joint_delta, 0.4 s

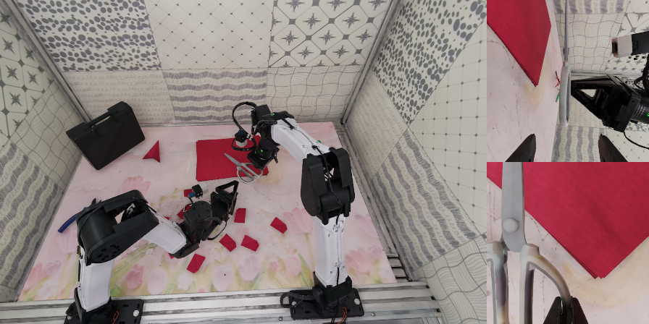R joints 18 121 105 -62 -7 -30, 429 -147 93, 15 18 -97, 74 -67 -1, 9. L joints -55 118 41 71 -21 -91, 327 -61 97, 82 -56 -11, 9 -6 99, 55. Camera -106 -68 794, 62 -3 -79, -5 -100 0

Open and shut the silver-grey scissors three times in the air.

R501489507489502510491 L500500500500500500501
